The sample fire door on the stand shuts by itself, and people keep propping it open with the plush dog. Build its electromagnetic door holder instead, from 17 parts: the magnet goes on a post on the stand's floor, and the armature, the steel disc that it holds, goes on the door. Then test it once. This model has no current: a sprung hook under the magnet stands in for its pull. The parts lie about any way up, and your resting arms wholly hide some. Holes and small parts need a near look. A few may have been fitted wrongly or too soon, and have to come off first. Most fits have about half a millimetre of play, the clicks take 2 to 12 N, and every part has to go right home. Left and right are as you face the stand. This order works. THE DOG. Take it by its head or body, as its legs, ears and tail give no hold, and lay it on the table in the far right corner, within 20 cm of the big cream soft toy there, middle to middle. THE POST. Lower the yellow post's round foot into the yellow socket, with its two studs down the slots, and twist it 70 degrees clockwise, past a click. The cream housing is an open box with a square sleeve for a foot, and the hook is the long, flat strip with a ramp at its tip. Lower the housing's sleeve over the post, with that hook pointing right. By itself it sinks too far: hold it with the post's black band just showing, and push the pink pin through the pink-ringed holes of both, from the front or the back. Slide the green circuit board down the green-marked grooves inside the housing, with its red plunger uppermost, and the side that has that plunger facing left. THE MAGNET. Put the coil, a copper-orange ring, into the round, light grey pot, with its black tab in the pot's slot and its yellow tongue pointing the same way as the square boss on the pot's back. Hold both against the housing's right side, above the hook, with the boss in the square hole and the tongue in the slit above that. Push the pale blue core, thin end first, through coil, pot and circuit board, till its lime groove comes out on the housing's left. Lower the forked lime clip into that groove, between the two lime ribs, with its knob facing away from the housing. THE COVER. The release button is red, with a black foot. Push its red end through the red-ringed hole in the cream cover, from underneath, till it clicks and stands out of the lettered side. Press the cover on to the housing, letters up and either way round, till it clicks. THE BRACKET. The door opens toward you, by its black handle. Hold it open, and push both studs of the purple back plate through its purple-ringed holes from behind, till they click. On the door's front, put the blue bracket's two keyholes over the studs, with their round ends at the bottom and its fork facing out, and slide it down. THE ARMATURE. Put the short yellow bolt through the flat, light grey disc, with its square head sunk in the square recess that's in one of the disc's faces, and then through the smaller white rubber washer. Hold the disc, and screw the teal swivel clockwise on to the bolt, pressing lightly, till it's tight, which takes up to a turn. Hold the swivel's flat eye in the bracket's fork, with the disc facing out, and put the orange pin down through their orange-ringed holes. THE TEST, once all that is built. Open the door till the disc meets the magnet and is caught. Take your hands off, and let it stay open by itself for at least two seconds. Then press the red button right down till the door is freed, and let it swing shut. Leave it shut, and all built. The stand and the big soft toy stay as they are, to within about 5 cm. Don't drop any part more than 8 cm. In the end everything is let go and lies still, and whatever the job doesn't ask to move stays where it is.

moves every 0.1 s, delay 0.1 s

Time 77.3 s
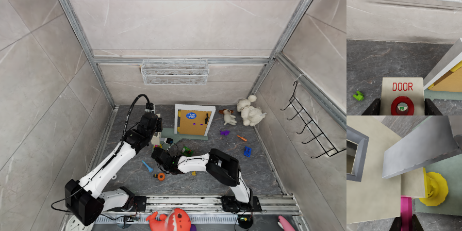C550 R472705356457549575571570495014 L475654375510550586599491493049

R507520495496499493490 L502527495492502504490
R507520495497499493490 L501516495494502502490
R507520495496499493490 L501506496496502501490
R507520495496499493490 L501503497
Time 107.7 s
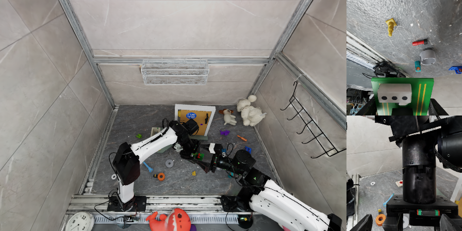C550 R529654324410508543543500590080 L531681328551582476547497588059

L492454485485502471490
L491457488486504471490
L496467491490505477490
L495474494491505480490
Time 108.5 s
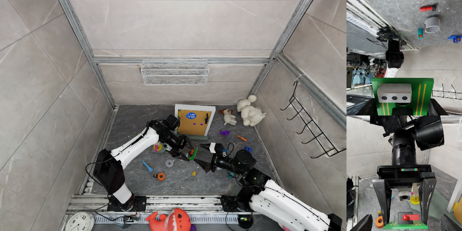C550 R528653324410507543543499590080 L522668327575556466542498591059

L496485497495503488490
L496486499495503489490
L496487500495503489490
L496487500495503490490
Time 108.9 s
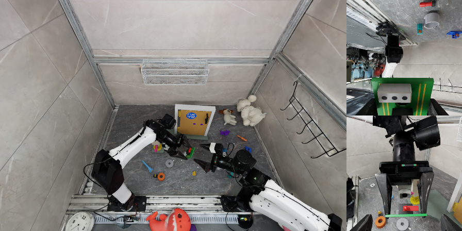C550 R528653324410507543543500590080 L520667328579551466541498591059

L495489499494503490490
L497490496494503492490
L499491495495503493490
L501492493495503494490
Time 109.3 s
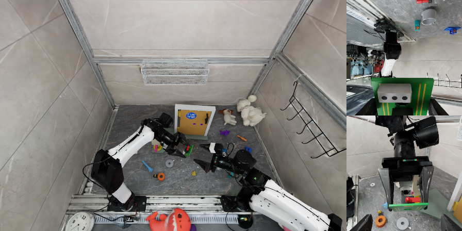C550 R529653324410508543543500590080 L518666330581548466540497592059

L502492493495503494490
L502492494496503494490
L502490495496503494490
L502491495497503495490
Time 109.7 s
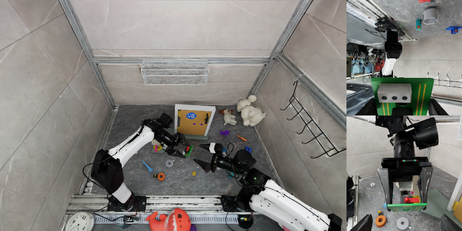C550 R529653324410508543543500590080 L518666329581546465541498591059

L501493497497502496490
L501495499498501497490
L501497500
hold
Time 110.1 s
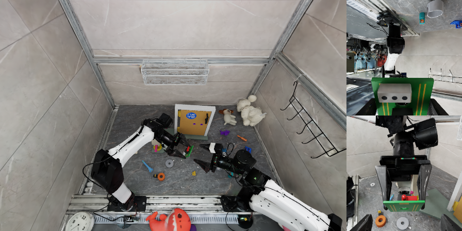C550 R529653324410508543543500590080 L518664328582542462542499591059

hold
L501501502
L501501502
L501501502
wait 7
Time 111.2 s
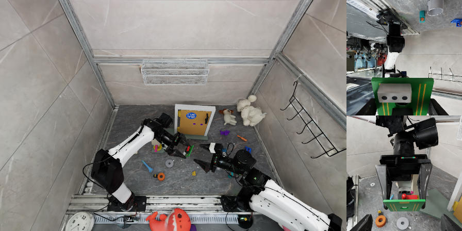C550 R529653324410508543543500590080 L519663328583541462542499591059

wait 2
R498500502
R497499503501501501500
R494499504
R491499505501502501500
R490498506
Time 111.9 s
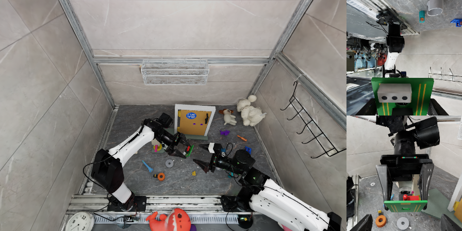C550 R527654324410509543543500590080 L519663328583541462542498591059

R490497507
R491494507502502502500
R492492507503502503500
R494492506503501503500
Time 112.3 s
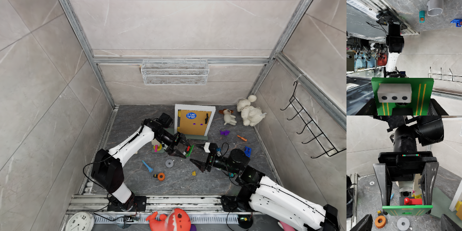C550 R524656326411511543544500590080 L519663328583541462542499591059

R494494505502501503500
R494494504502501502500
R494494504
R494495504
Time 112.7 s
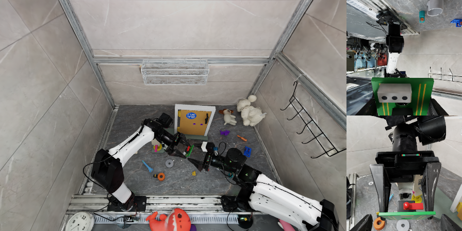C550 R522657327411512543544500590080 L519663328583541462542499591059

R495495505
R496495504
R498494503
R499493502
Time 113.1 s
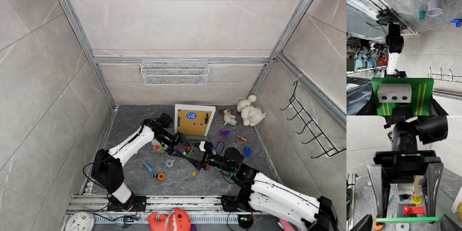C550 R520657328411512544544500590080 L519663328583542462542499591059

R499493501
R499494501
R499494501
R500495502
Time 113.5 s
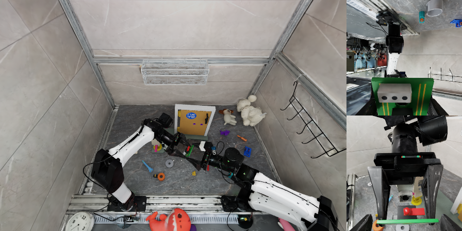C550 R520657328411511544544499590080 L519664328583542462542499591059

R500497501
hold
hold
hold
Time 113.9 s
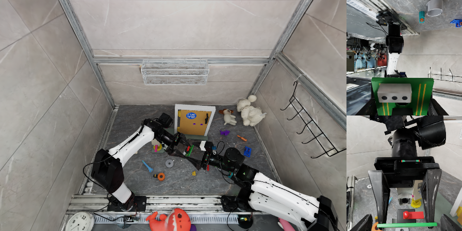C550 R520655328411509544544499590080 L519664328583542462542499591059

hold
hold
R500501501499499500460
R500501500499499500460
R500500500499499500460
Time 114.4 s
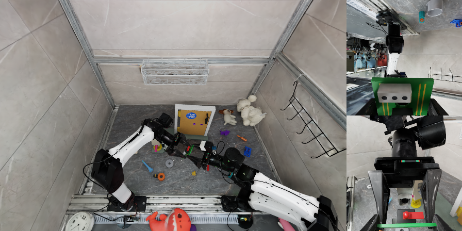C550 R520655328411509545545499589061 L519664328583542462542499591059

R499500498499499500460
R499500498499499500460
R499500499499499500460
hold
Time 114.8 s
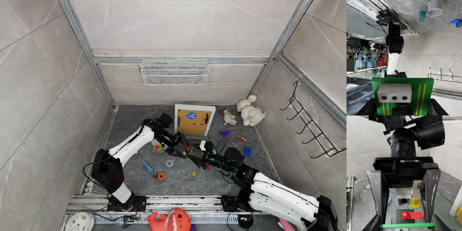C550 R520656328411509545545499589059 L519664328583542462542499591059

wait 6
L500500500501500500514
L500500500501500500510
L500500500501500500509
hold
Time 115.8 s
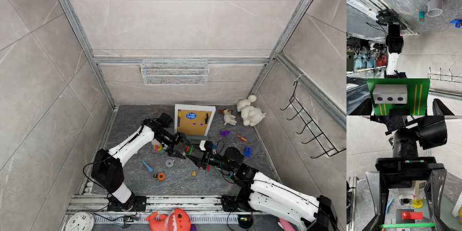C550 R520655328410509543543501590059 L519664328583542462542499591070

R502501502
R502501501
R502501501 L493497501500501501500
R502501501 L488494502499502501500
R502501502 L481490505
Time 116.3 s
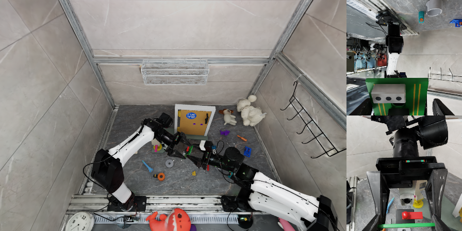C550 R520655328410509543543501590059 L518663329583542462542498591069

R502501501 L475491506498502501500
R501501501 L475492504496501501500
R501502500 L478493502495501501500
R501502501 L483488508492497502500
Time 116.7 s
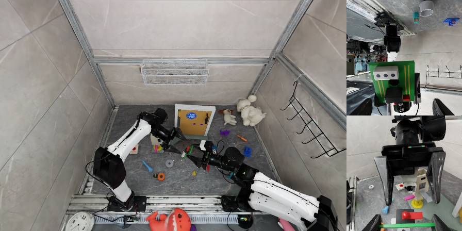C550 R520655328410509543544501590059 L512659334583543464542495591069

R501503501 L488482516490494502500
R501503501 L487478524491491502500
R500503499 L486477527491490501500
R500503499 L485479525490490501500
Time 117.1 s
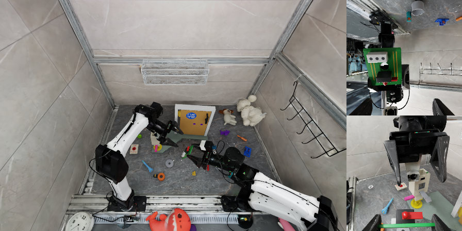C550 R520655328410509544544500590059 L509653342585544469536495593069

R500503500 L482482526491489501500
R500503500 L480484527491488501500
R500503500 L479485528492487500500
R493505503500496496490 L475488528493486500500
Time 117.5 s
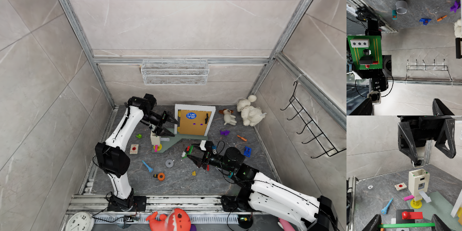C550 R520655328411509544544500590059 L503646353588544480525495597069

R487506508499493492490 L472492528495486500500
R480507510499489490490 L470495529496486499500
R484497506500490494490 L479498520496490499500
R479492508500489494490 L476504516497490499500
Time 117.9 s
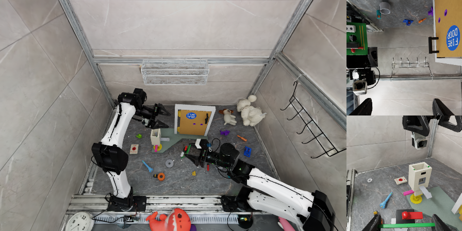C550 R517659331410518540541499591059 L494642362590543494510494599069

R474487513500488494490 L471508514498489499500
R469486520499488492490 L465510515499488499500
R468490522497488491490 L460510510501487499500
R468493520496487490490 L460508504504489499500
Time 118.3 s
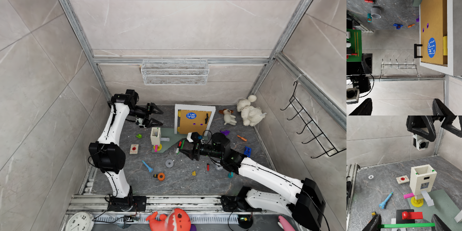C550 R509657337409525533533497594059 L485646369590543503498497600069

R469494519496488490490 L463508499505490499500
R470496519495488489490 L464511496504491499500
R471497519495488489490 L465516493502491498500
R473498519494488489490 L467517491500492498500
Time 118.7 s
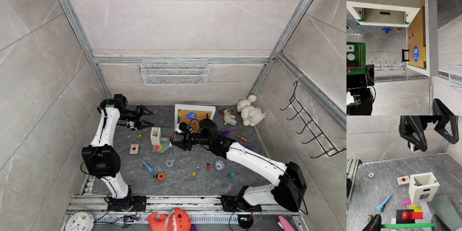C550 R499655346409534524524497597059 L472651370589543516485496599069

R472499519494487489490 L472516489499493498500
R472500519493487488490 L477513488500494498500
R474500517493488489490 L482511487500495498500
R475500517494489490490 L490504489500497498500
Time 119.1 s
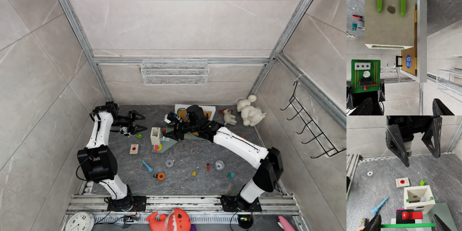C550 R488651356411543515515497599059 L462658369587544523476499597069

R478501514494490492490 L496499493
R480501513495491494490 L501497494
R487504507495492495490 L502497494
R489508503496494497490 L502497494
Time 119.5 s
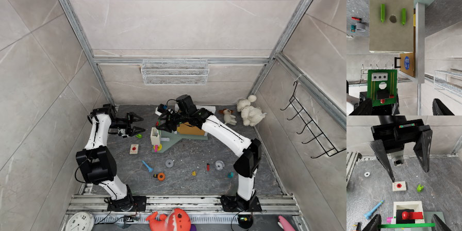C550 R479649364413548509508496600059 L460659368587544524474498596069

R490510502497495499490 L502497494
R488509502498496501490 L501496494
R488507502498497502490 L501496496
R490506501498497502490 L501497497
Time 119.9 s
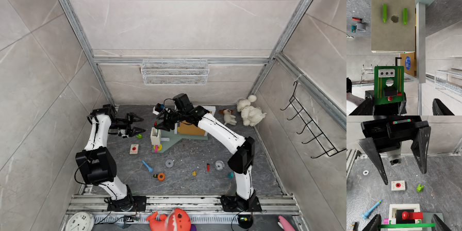C550 R477651366414550508507496600059 L460659367586544525474497597069

R493504501499498503490 L501498498
R494506500498498502490 L501499498
R495511499497499501490
R496514499496499500490
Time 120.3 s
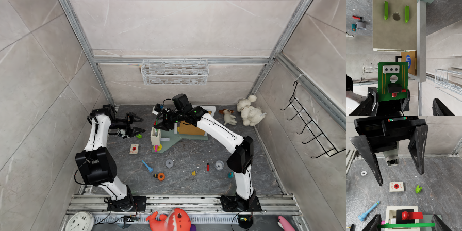C550 R476652367413549508507495600059 L460659366587543524474498597069

R497512498496499500490
R497506498497499501490
R497503498497499501490
R497502498497499501490
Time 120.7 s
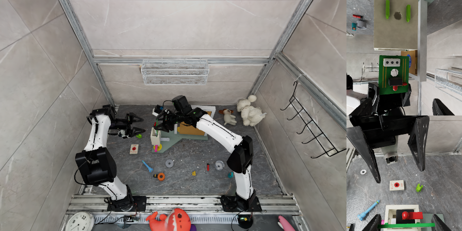C550 R476655367414550508507496600059 L460659366587542524474499597069

R497502498497499501490
R497502498497499501490
R498502498
R498502498
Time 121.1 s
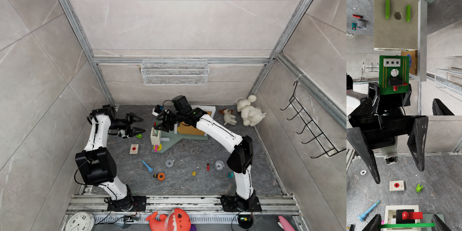C550 R476655367413550508507496600059 L460659366587542524474499597069

R498502497
R498503498
R499503499
R499503500
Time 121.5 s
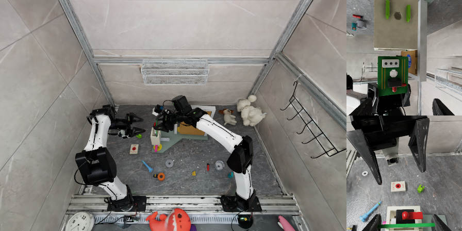C550 R476654367413549507507498600059 L460659366587542524474499597069

R499503500
hold
hold
hold
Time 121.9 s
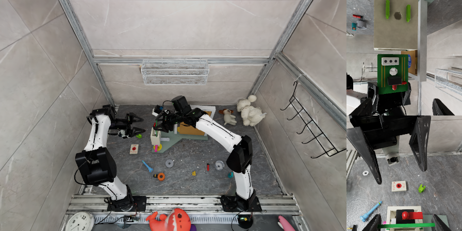C550 R475655367413549506506499600059 L460659366587542524474499597069

hold
R499501498
R498503497
R498504497
R498505497
R499502497
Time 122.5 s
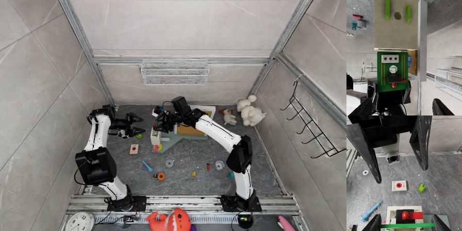C550 R475657366413549506506499600059 L460659366587542524474499597069

R500500498
R500498498
R500496498
R500496498
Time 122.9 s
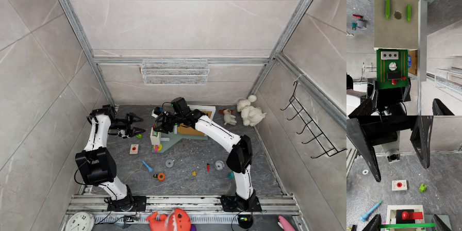C550 R475658366413549505506499600059 L460659366587542524474499597069

R500496498
R501496498
R501496498
R501497499
R501497499
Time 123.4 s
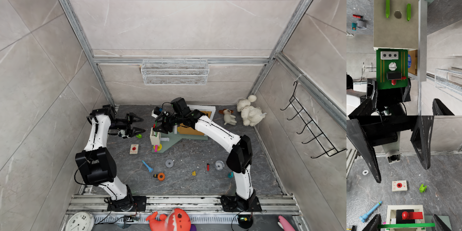C550 R475658366413549506506499600059 L460659366587542524474499597069

R501497498
R501497499
R502497499
R502497499
R502497499
R501497500
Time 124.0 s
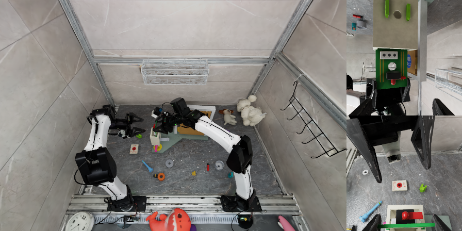C550 R475658366413549506506499600059 L460659366587542524474499597069

R501497500
R501497500
R501497500
R501498500
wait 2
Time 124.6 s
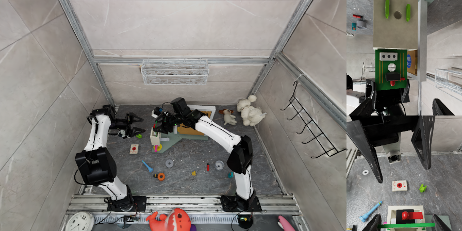C550 R475657366413549506506499600059 L460659366587542524474499597069

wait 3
R500499501500501500490
R501499502
R501499503500502499490
R502498503
R501498503
